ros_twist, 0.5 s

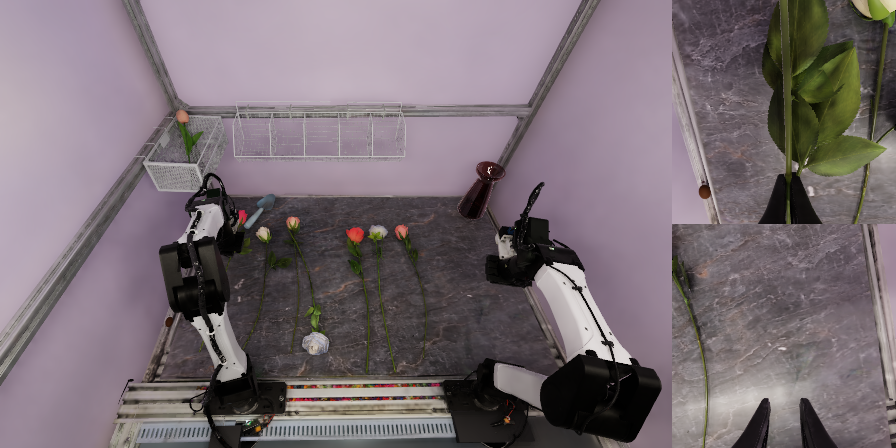R 260 -362 173, 40 -8 -91, -18 -98 1, 24. L 388 409 101, 13 11 -99, -2 -99 -11, 3. Camera -154 86 866, 66 -2 -75, -1 -100 1

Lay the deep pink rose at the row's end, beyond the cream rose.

right_twist: {linear: {x: 0.000, y: 0.000, z: 0.000}, angular: {x: 0.00, y: 0.00, z: 0.00}}
right_gripper: {position: 0.024}
left_twist: {linear: {x: -0.010, y: 0.074, z: -0.092}, angular: {x: 0.04, y: -0.01, z: 0.06}}
left_gripper: {position: 0.000}
